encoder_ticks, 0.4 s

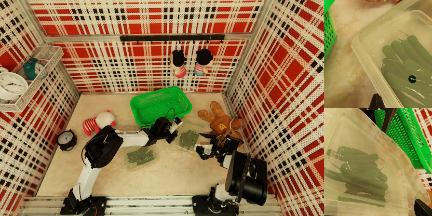R joints -23 82 17 20 -57 -93, 296 -277 70, 68 61 -40, 64 -23 73, 92. L joints -50 128 81 11 6 5, 372 -151 53, 43 -68 -59, -84 -54 0, 0. Camera -122 -65 877, 64 0 -77, -1 -100 -1
1787,2986,2243,2277,1405,991,92,1484,3508,2971,2173,2119,2101,0

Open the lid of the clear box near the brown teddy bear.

1803,2978,2234,2275,1396,987,91,1464,3536,2990,2193,2159,2097,0
